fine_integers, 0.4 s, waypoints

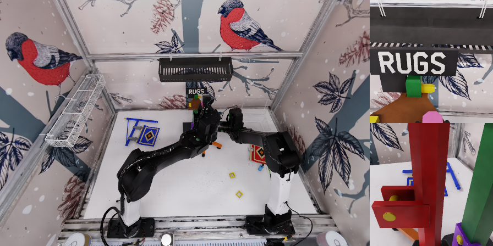R 448 -30 176, 24 96 -16, 97 -24 1, 13. L 435 -23 340, 100 5 -1, 5 -100 1, 14. Camera -126 65 876, 65 -1 -76, -2 -100 -1
44772,-2976,17638,-15108,-11934,-12978,1349,43494,-2288,33987,-22130,-667,-21852,1403

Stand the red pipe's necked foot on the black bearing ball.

44673,-3014,17539,-15126,-11923,-12905,3044,43567,-2254,34038,-22150,-485,-21816,3174
